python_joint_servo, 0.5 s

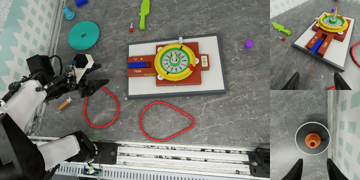R joints -26 139 135 -76 -3 -23, 459 -521 106, 16 -3 -99, -7 -100 2, 44. L joints 24 75 32 -33 61 76, 254 259 110, 47 -74 -47, -85 -53 -2, 58. Camera -1 3 712, 31 21 -93, 7 -98 -20
right.servo_j([-0.457, 2.431, 2.351, -1.330, -0.051, -0.394])
right.gripper.move(0.044)
left.servo_j([0.416, 1.311, 0.566, -0.578, 1.067, 1.325])
left.gripper.move(0.058)

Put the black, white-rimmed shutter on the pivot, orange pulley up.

right.servo_j([-0.446, 2.476, 2.307, -1.232, -0.061, -0.317])
left.gripper.move(0.059)
